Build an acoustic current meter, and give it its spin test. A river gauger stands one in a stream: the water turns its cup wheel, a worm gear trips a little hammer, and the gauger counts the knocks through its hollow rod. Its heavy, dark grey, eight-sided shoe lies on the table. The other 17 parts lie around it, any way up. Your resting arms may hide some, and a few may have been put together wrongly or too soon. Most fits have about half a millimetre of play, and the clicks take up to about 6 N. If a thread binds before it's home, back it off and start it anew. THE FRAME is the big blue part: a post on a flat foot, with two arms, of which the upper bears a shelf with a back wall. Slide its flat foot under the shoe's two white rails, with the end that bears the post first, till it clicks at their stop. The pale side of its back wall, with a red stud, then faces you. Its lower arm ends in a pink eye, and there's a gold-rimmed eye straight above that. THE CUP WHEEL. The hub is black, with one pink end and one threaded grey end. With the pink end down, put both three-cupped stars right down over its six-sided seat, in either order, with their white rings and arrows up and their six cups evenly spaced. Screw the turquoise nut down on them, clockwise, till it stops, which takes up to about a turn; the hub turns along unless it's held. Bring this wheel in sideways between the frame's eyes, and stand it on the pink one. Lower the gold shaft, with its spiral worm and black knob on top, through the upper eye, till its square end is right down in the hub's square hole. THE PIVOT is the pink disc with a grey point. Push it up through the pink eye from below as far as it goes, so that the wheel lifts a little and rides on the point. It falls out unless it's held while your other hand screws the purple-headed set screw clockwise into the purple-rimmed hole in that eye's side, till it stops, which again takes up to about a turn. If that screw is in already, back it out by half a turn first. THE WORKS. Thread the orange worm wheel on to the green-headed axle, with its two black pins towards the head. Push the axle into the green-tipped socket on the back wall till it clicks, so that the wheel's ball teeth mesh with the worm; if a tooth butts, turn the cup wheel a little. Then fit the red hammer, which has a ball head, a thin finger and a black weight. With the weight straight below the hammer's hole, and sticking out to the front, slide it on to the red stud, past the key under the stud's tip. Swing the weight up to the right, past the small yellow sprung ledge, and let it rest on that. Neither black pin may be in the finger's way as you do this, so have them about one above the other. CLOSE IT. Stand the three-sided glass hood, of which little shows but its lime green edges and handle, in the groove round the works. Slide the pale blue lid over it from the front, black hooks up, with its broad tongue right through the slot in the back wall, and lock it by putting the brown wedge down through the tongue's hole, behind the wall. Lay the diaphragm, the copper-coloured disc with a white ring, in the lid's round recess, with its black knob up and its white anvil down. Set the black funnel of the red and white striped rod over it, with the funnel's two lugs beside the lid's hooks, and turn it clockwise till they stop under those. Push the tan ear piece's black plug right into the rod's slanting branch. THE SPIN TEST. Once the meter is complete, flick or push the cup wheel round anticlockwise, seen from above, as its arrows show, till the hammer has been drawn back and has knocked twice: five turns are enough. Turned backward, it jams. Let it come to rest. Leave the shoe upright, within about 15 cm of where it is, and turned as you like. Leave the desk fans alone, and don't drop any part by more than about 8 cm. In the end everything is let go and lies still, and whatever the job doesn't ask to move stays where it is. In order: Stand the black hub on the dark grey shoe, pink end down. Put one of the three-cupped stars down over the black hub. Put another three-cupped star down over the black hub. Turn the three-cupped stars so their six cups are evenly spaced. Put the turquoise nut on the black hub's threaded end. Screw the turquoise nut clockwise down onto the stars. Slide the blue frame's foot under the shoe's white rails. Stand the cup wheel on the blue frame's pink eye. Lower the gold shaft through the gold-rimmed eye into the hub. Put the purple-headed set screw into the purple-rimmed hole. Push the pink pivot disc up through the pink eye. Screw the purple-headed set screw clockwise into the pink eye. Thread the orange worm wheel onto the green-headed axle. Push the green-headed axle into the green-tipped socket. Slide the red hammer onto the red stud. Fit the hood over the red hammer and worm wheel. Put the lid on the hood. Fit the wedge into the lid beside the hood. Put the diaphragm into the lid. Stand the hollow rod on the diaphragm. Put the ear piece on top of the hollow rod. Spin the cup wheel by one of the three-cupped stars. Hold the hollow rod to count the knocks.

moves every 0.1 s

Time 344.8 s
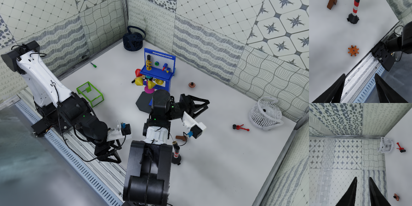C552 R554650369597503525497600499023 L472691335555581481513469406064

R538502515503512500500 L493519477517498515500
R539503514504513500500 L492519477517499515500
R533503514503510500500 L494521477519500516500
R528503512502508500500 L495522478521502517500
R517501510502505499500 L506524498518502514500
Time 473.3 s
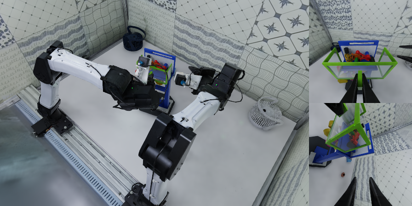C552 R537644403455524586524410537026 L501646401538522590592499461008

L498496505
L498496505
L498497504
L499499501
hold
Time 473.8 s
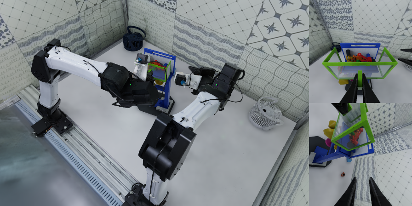C552 R537644403455524586524410537026 L500644402539522589592497461008

L501503499
L501503499
L501502499
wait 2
L502501502
L503500504
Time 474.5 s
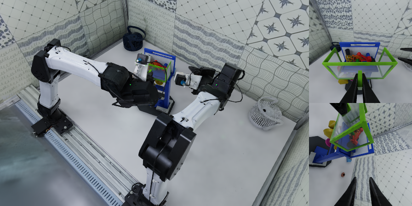C552 R537644403455524586524410537026 L500644402539523589592497461008

L506501507
L507501511
L507501513
L507499513
L505495509
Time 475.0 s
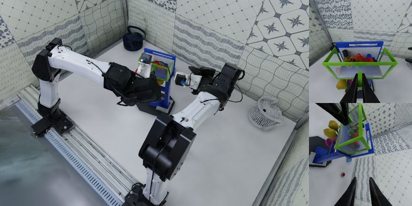C552 R537644403455524586524410537026 L502647407538523590592500461008

L505494507499501497493
L504495506499501497493
L503496505
L503498506
L503498505
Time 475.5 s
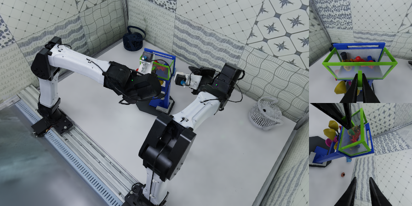C552 R537644403455524586524410537026 L503648409538523589592500461008

L502499504
L501498503499500498493
L501496502
L501496501
L501496501
L501496501
L501496501
L501496501
L500496501
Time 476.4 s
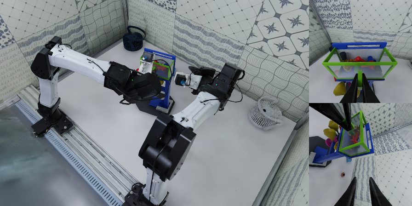C552 R537644403455524586524410537026 L504648410538524589592500461008

L500496500
L500496500
L500496500
L500497500
L500497500
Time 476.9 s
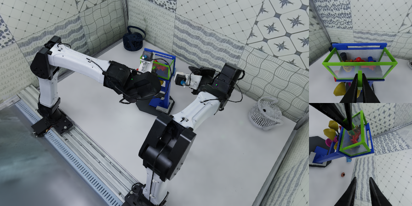C552 R537644403455524586524410537026 L504648410538524589592499461008

L501498500
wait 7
L500501501500499499493
L500502501
L500502502
L500504502
L500505502
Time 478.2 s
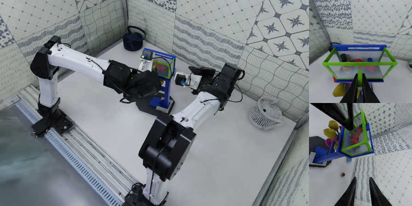C552 R537644403455524586524410537026 L504647410539523589592497461008

L499507501
L499509501501499501493
L499511501
L498512501
L498513501
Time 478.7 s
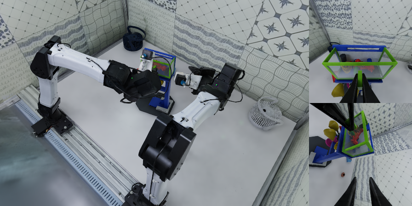C552 R537644403455524586524410537026 L504647410539523589592496461008

L498514500
L498513500
L498512500
L498512500501500503493
L498512500501500503493
L498512500501500503493
L499509500
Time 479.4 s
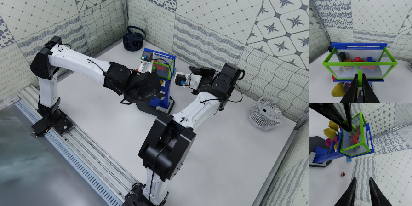C552 R537644403455524586524410537026 L504649410538523589592497461008

L500507500
L500507500
L499507500
L499506500
L499506500
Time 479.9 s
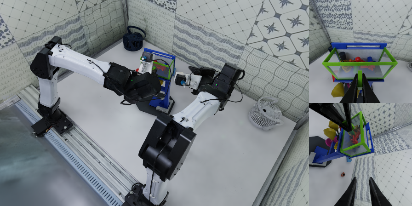C552 R537644403455524586524410537026 L504649410538522590592497461008

L500506500
L500506500
L500506500
L500506500
L500506500
L500506500
L500505500
L500505500
L500505500
L499506500
L498506501
L497506501
L497506501
L498501501
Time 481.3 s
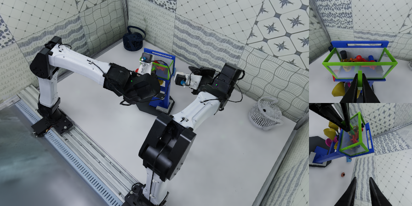C552 R537644403455524586524410537026 L503650410538522590592497461008

L497501501
L497501501
L498501501
L498501501
L498501501
L498501501
L498501501
L498501501
L498501501
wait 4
L500501500
L502502500
L502502500
L502502500
L502502500
L502502500
L502502500
L502502500
L502502500
L502502500
L502502500
L502502500
L502502500
L502502500
L502502500
L502502500501500501524
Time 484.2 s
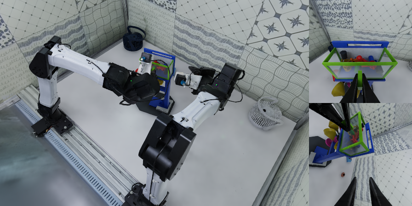C552 R537644403455524586524410537026 L503650410538523589592497461010

L502502500501500501524
L502500500501500501518
L505493497
L505492496501500497500
L505492497501500497500
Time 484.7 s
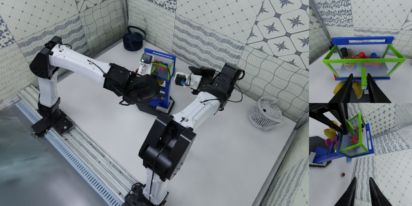C552 R537644403455524586524410537026 L502652411538525589592500461031

L504492498501499497500
L503493499501499497500
L502494500
L499496500
L499497500
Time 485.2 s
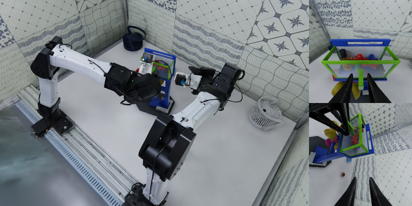C552 R537644403455524586524410537026 L504651411538524589592498461031

L499498500
L499498500
hold
hold
hold
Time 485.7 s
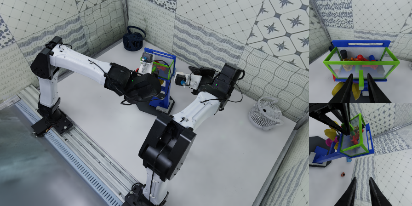C552 R537644403455524586524410537026 L504650411537523590593498462031

hold
L497500497
L494500494
L491498487
L488496481
L483495475497501504500
L478498471495503507500
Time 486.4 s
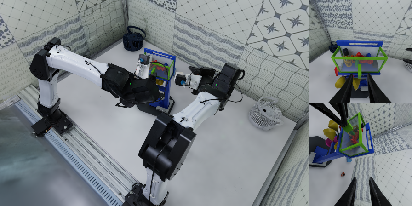C552 R537644403455524586524410537026 L501647404539523589592495461031

L469504483492507511519
L462509495489510514519
L457508511485513515509
L456499519482515514500
L462500525482517512500
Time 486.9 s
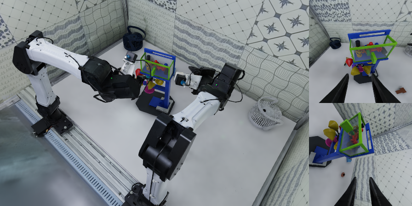C552 R537644403455524586524410537026 L486647404545539580587503450049

L468507528483519513500
L483512516487517511500
L490515515489519510500
L493516518489521508500
L491516520490521507500
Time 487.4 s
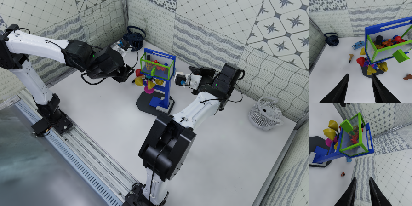C552 R537644403455524586524410537026 L476651418549555568578507438049

L495510525491521503500
L502509523492523501500
L504513523492524501500
L508515525493524501500
L512515522494525499500
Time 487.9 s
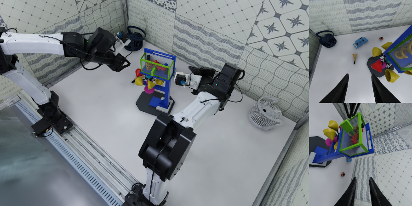C552 R537644403455524586524410537026 L472657434554563555567506426049

L515515522495525497500
L515511510496521497500
L518513511496521496500
L519513514497522495500
L518517523497522495500
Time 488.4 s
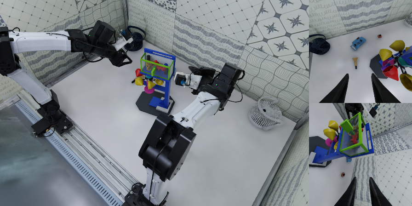C552 R537644403455524586524410537026 L474663446562566543554504416049

L518517527497522494500
L523514525498524492500
L526508523499524490500
L528504523500524488500
L530502523501524487500
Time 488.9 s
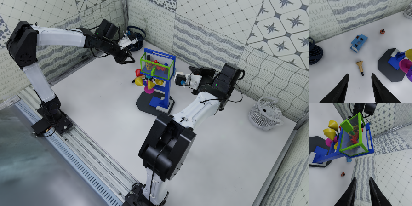C552 R537644403455524586524410537026 L477676461568568528538500408049

L528504523501524487500
L528509522501525487500
L527511520500525487500
L527510517500524487500
L526512513498525487500
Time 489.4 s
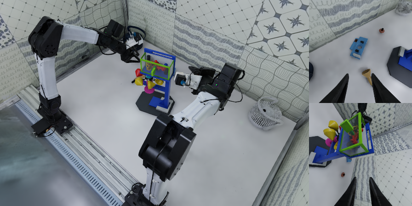C552 R537644403455524586524410537026 L485687473576564512518497402049

L525514510497526487500
L521513507496524488500
L517513502495522488500
L514510497495520489500
L512507495495518489500
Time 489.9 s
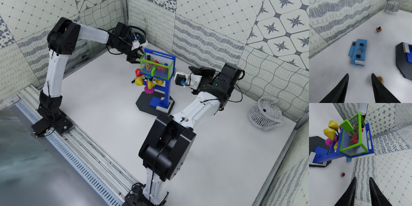C552 R537644403455524586524410537026 L493696480582557495497496400049

L510505494494516490500
L507503493494514491500
L505501494494511492500
L504500494494509493500
L504500495494508494500
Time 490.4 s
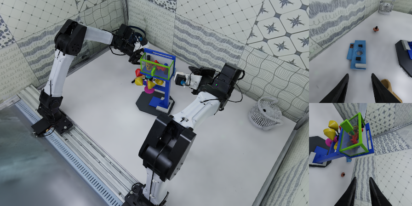C552 R537644403455524586524410537026 L496699481583554487487496401049

L504500496495507494500
L504501496495506495500
L502500495494506495500
L501498494494505495500
L500497493494505495500
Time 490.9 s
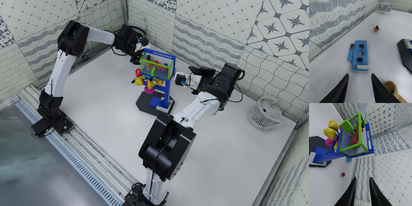C552 R537644403455524586524410537026 L497701483584553486485497401049

L499496492494505495500
L499496492494505495500
L499496493494505495500
L499496493494504496500
L500496494495503497500
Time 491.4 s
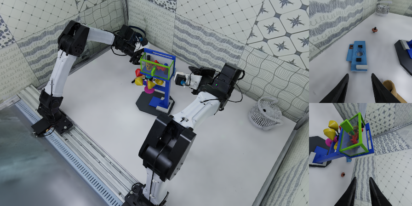C552 R537644403455524586524410537026 L497701482584551482483494402049

L501496494497503498500
L501497496
L501499498
hold
hold
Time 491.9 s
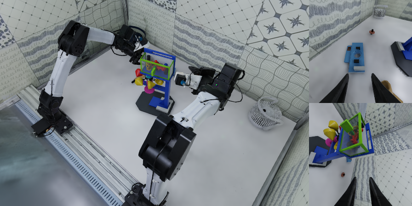C552 R537644403455524586524410537026 L497699481585548479481492402049

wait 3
L505504501501499500500
L510508501502498500500
L513512502503498499500
L515513502503498499500
L515513500503498500500
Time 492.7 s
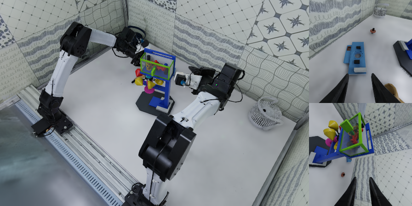C552 R537644403455524586524410537026 L499703480585548479480493402049

L512510501502498500500
L511506502502498500500
L510504503502498500500
L511504503503498500500
L511504502502498500500
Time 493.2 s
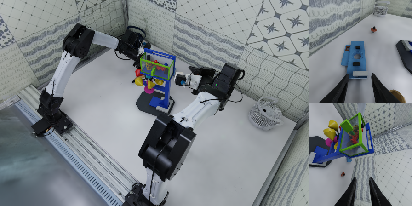C552 R537644403455524586524410537026 L502706480585548479480493402049

L509504501
L506504501501498501500
L504502502
L504502503
L504502502
L504501502
L504501502
L504501502
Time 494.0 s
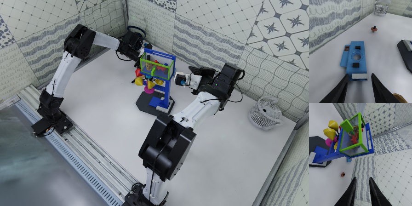C552 R537644403455524586524410537026 L503707479585548479480492402049

L503500502
L502500502
hold
hold
hold
